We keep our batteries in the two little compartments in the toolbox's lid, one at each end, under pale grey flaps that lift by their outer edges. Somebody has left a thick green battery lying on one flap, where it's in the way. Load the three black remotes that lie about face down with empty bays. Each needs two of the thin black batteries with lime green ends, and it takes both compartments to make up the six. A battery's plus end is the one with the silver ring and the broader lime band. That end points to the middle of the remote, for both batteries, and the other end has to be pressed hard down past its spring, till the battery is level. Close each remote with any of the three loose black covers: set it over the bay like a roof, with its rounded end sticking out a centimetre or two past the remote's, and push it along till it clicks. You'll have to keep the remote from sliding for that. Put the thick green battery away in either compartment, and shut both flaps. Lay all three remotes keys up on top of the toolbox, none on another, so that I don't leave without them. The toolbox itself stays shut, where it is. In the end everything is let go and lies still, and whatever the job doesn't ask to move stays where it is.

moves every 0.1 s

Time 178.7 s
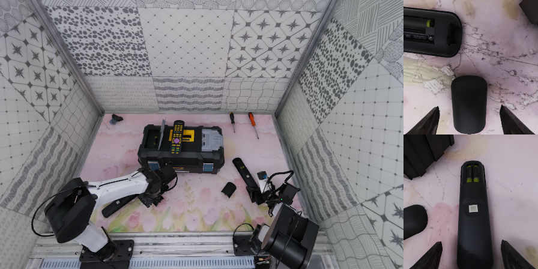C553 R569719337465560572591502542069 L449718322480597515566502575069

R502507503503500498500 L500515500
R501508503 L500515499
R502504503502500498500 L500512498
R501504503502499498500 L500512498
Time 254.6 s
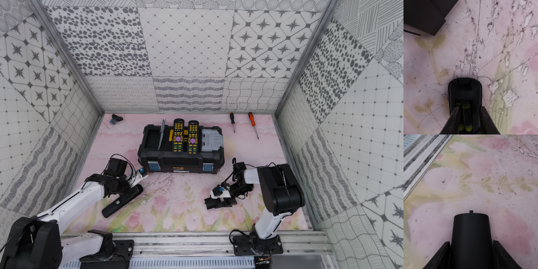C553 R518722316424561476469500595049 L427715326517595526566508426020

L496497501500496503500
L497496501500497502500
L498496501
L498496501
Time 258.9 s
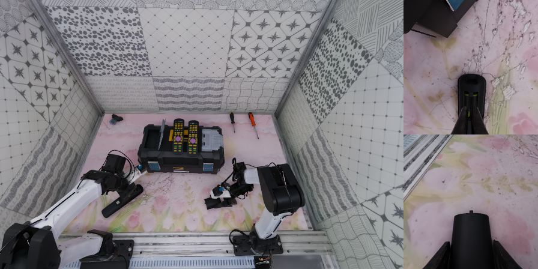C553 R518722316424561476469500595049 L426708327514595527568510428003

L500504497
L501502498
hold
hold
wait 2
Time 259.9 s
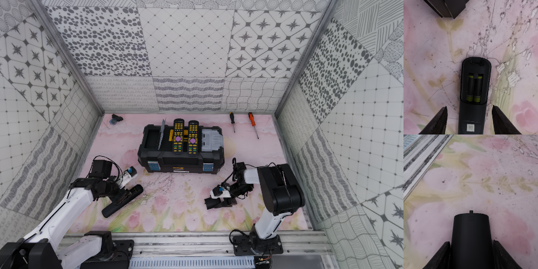C553 R518722316424561476469500595049 L418708323519593530573508432057

L476496481505508490519
L471498475505508489506
L483497481505509492500
L489499480506512491500
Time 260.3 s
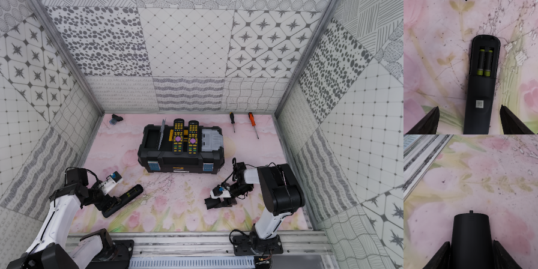C553 R518722316424561476469500595049 L408708317526590535574505433070

L491501479506512491500
L485503478505508491500
L490503480505509491500
L498502485504510493500
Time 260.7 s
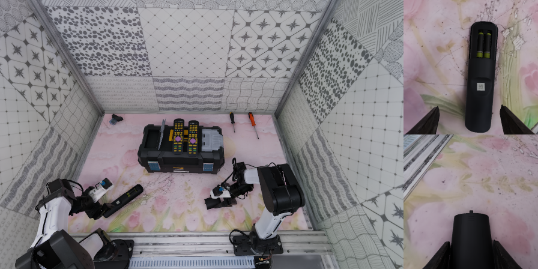C553 R518722316424561476469500595049 L401710311532587538573503432070

L502503487504509494500
L504504489504508494500
L504506489503506494500
L503505490503505494500
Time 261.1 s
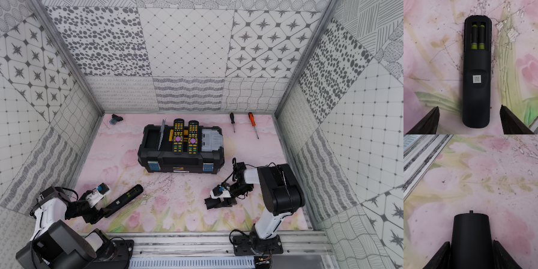C553 R518722316424561476469500595049 L400712308537584539569502428070

L503504492503504495500
L503503492502503494500
L503503492502503494500
L503502493502503495500
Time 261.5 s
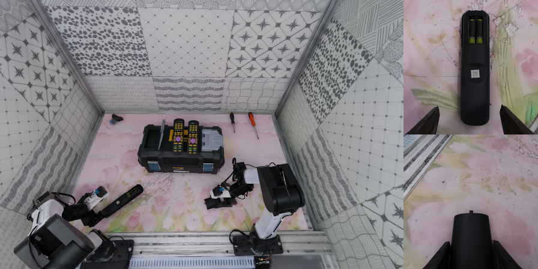C553 R518722316424561476469500595049 L399713306539583540568502427070

L505501494501503495500
L507499496501502496500
L507498497500501496500
L507498497500501496500
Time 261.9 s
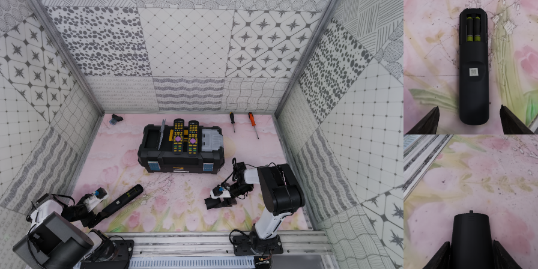C553 R518722316424561476469500595049 L399714306541582540567503426070

L506498497500501496500
L505498497500500496500
L504499498500500497500
L503499499
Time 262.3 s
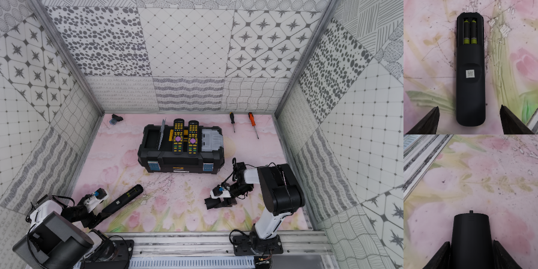C553 R518722316424561476469500595049 L400713305543581540567501426070

hold
hold
hold
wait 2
L499508500
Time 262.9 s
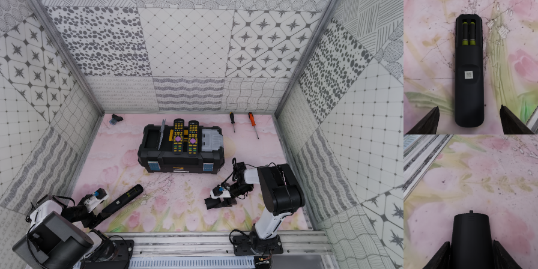C553 R518722316424561476469500595049 L401713305544581540567500426070

L498515500
L497519500
L494514503501499503500
L492511505503499504500
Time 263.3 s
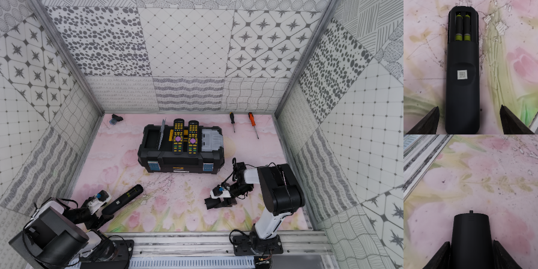C553 R518722316424561476469500595049 L402718304546580538567497426070

L492510505503499505500
L493511504502499503500
L493511504501499503500
L493508504501499503500
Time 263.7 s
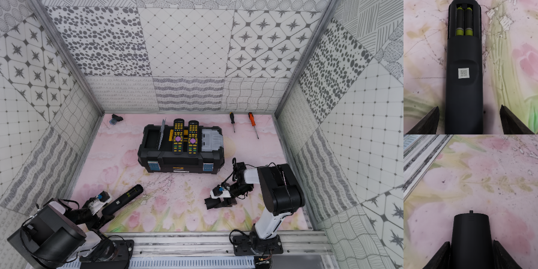C553 R518722316424561476469500595049 L402721304546580539567498426070

L494508503502500503500
L494508503501500503500
L495507503
L494504503502500503500
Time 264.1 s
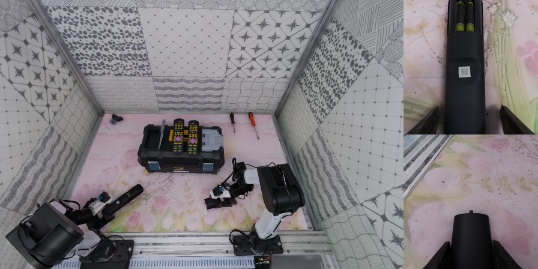C553 R518722316424561476469500595049 L401723304546580539567498426070

L495502503501500503500
L496502502
L496502502
L496502502
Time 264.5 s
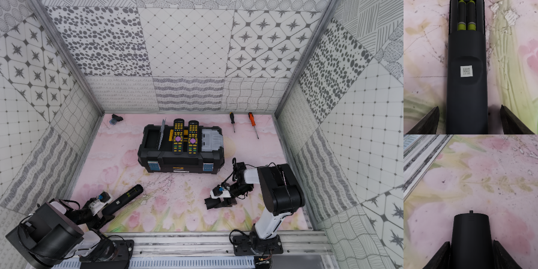C553 R518722316424561476469500595049 L401723305545580539567499426070

L497501501
L498501500
L499501500500499501460
L499501500500499501460
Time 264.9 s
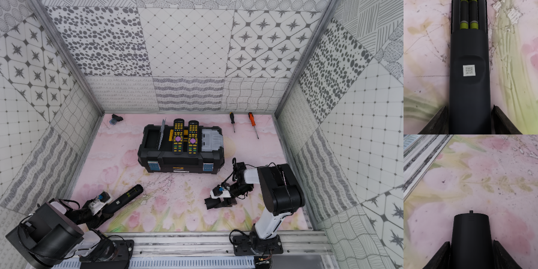C553 R518722316424561476469500595049 L400723305544581540567501426049

L499500499500500501479
L499500499500500500484
L499500499500500500484
L500500500500500500484
L500500500
L499500500
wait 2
L500492500
L500483500
L500475500
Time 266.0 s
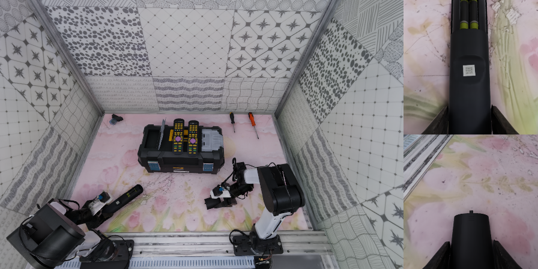C553 R518722316424561476469500595049 L400722305543581540567501426047

L499469501
L511465502500504498490
L524463503499509496490
L527467502498511495490
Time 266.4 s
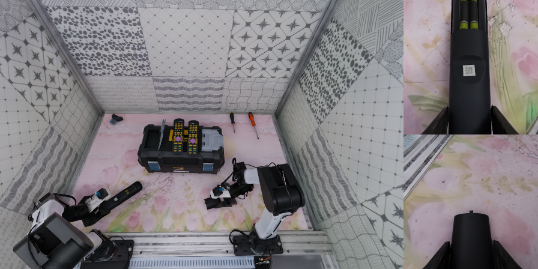C553 R518722316424561476469500595049 L402713306543582539562505422047

R500494500 L535475504498510493490
R500489500 L541483506498509493490
R499484500 L548486509499509493490
R499484500 L535489508499504493490
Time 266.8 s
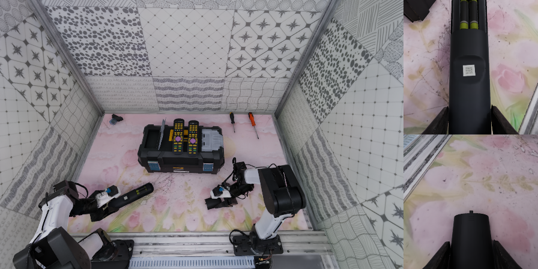C553 R519721316426562476469500595049 L414708308550582529548502412047

R498476500 L534492508500502493490
R498470500499502502490 L537493510501502494490
R497464500499503503490 L546493511502506495490
R497470500499503503490 L533492511502502495490
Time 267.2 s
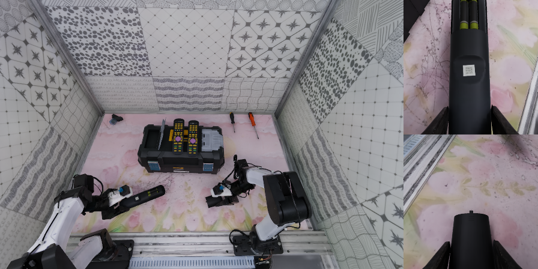C553 R519715317426564478470498595049 L426708308554581523539499408047

R498471498497504503490 L532493511502499495490
R499471496496506503490 L535494510502500495490
R499466497497507503490 L545494507503504496490
R498470499498506504490 L531494509503501497490
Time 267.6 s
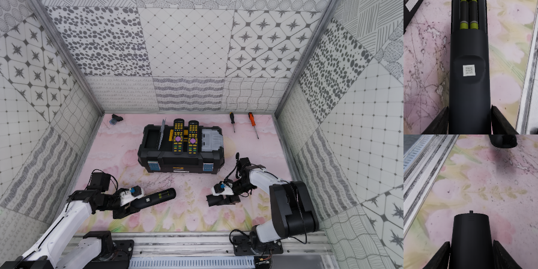C553 R520709316426564481474498596049 L437708307558580517532497405047

R498473499498506504490 L530495511503499498490
R498474498497506504490 L534495512504499498490
R498471498498507504490 L544496509505503498490
R497475499498506504490 L532495510504500498490
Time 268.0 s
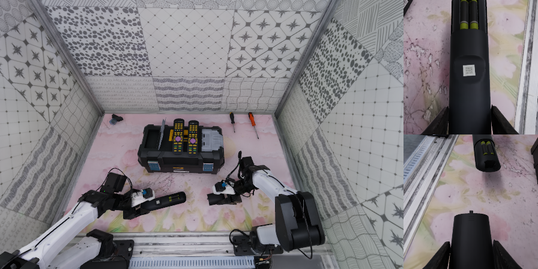C553 R520704315425565484478499598049 L448709306559580512525496403047

R496478499498506504490 L532496515505499498490
R496481499498505504490 L537497517505500498490
R495480498499506504490 L547497515506504498490
R495482499499504504490 L538493517507502497490
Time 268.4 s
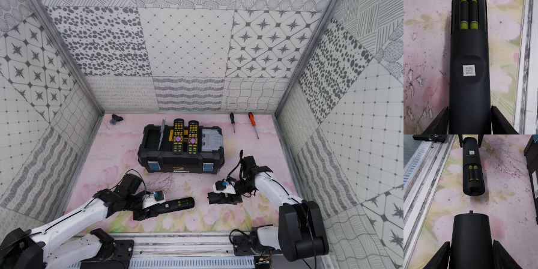C553 R520701315425565488483499599049 L457713304556583506520493402047

R495487498499504504490 L540490523509502495490
R494493497498504504490 L546490526509503494490
R493495497499505504490 L554494524509507494490
R493495497500503504490 L544491521509505494490
